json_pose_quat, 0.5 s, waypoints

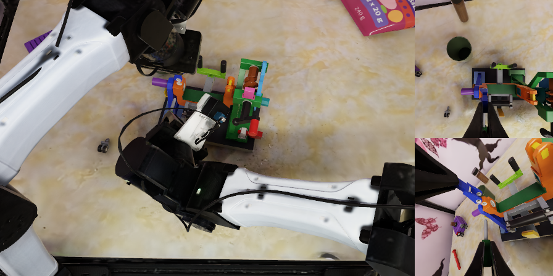R 287 87 145, 90 17 -40, -19 -68 -71, 11. L 376 74 212, 45 -9 -89, -20 -98 0, 7. Camera -2 12 712, 41 1 -91, 1 -100 -1
{"right": {"position": [0.287, 0.087, 0.145], "rotation": [0.278, -0.788, 0.286, -0.469], "gripper": 0.011}, "left": {"position": [0.376, 0.074, 0.212], "rotation": [0.024, 0.967, -0.099, 0.234], "gripper": 0.007}}

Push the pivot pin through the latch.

{"right": {"rotation": [0.279, -0.788, 0.285, -0.469], "gripper": 0.000}, "left": {"position": [0.373, 0.073, 0.211], "rotation": [0.029, 0.971, -0.102, 0.216], "gripper": 0.000}}
